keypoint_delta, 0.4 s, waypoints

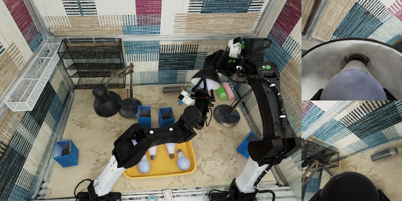R 274 465 626, -44 45 78, 75 66 5, 59. L 242 518 541, 30 -39 87, -60 -78 -15, 64. Camera 886, 0 76 65, 100 0 0

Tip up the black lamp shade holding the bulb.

R501500497510515497481490496 L501500499529499490465499513
